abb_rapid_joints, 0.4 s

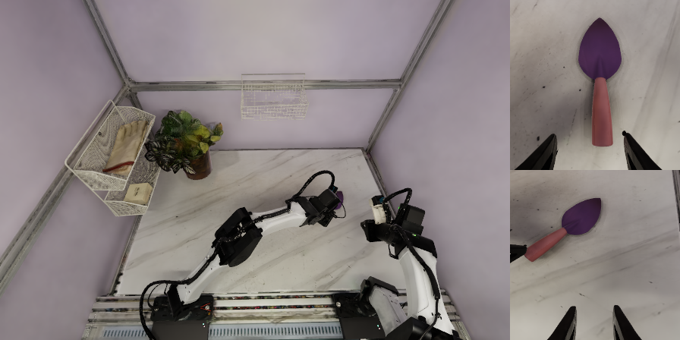R joints -26 48 33 -39 -18 -23, 236 -353 131, 63 6 -77, 8 -100 -1, 32. L joints -62 136 113 -29 -13 -15, 323 -210 80, 47 -42 -77, -67 -74 -1, 59. Camera -117 63 888, 63 -1 -77, -2 -100 0
T_ROB_R: MoveAbsJ [-26.1,47.9,33.2,-39.4,-18.4,-23.3], vmax, fine, tool0;
T_ROB_R: g_MoveTo 31.9;
T_ROB_L: MoveAbsJ [-61.6,136.3,112.8,-29.0,-12.7,-14.7], vmax, fine, tool0;
T_ROB_L: g_MoveTo 58.9;

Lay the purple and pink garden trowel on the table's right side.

Stop;
